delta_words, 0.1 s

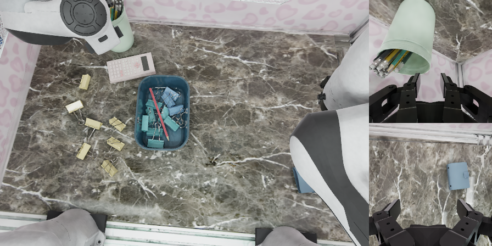R 317 504 149, 29 96 1, 0 1 -100, 85. L -267 553 481, -32 71 62, -85 8 -52, 32. Camera 754, 0 96 28, 100 0 0

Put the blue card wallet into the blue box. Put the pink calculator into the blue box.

R right 5 down 38 near 2 ccw 1 tipright 9 L right 1 down 2 near 28 tipnear 1 ccw 6 tipright 4 close 1
